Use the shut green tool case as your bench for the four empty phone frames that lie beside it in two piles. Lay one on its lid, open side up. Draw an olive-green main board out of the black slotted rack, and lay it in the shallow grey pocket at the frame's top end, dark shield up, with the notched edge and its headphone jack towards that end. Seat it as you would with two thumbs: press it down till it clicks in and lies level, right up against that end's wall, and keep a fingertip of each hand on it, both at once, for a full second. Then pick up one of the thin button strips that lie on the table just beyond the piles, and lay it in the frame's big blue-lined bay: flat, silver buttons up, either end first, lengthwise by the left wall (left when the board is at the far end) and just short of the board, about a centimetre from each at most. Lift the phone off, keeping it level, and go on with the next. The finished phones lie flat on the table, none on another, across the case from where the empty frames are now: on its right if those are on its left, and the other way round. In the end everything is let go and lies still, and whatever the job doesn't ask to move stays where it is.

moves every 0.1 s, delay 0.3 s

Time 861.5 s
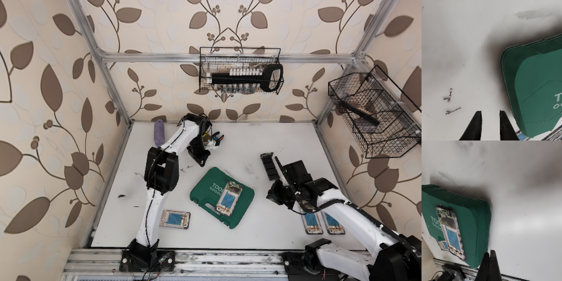C550 R558698341458587527574550455000 L484702384508599485556483419020

R492486499503496506500 L502512514511511498500
R493487501503498505500 L510493515511507496500
R495490502502499504500 L512479516510505495500
R497493503 L511477510508504495500
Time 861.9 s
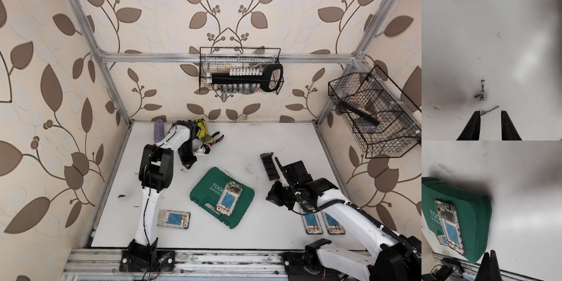C550 R557697340455586524575551458000 L469716388495599489538492408022

R499494504 L510477506506503496500
R499496503 L510477504505502496500
R500498503 L509477503504502496500
L508479503503501497500
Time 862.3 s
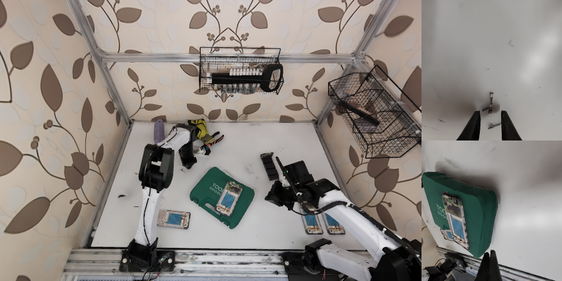C550 R555696339451584524574555460000 L470719391495600495535497406022

L505483502502501497500
L503490501
L501498498
L500502498
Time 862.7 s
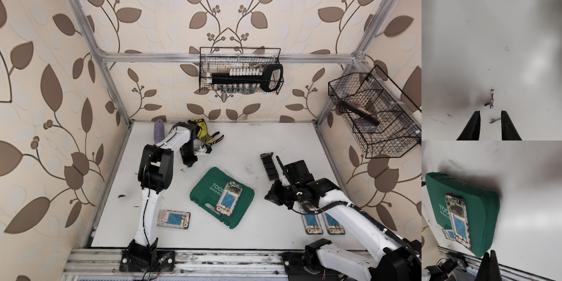C550 R555695340451583525574555461000 L471715392497600499533500406022

L500502499
L499502500
L499502501
L499502501
